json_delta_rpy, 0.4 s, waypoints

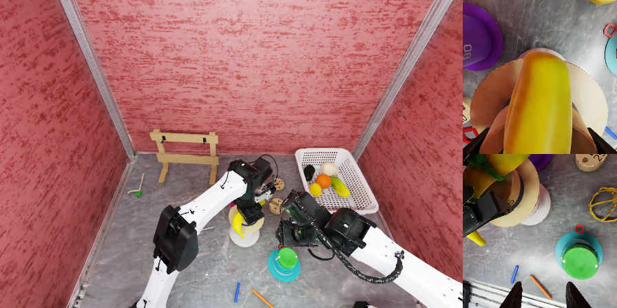R 214 -95 221, 36 27 -89, 10 -96 -25, 35. L 322 11 152, 7 -8 -99, -85 -53 -2, 77. Camera -97 72 888, 69 0 -72, 1 -100 2

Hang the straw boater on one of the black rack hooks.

{"right": {"position": {"x": -0.1, "y": -0.1, "z": 0.1}, "rotation": {"roll": 0.0, "pitch": -0.1, "yaw": 0.0}, "grip": 0.40}, "left": {"position": {"x": 68.9, "y": 123.5, "z": 22.0}, "rotation": {"roll": 11.8, "pitch": -19.7, "yaw": -16.8}, "grip": 0.71}}
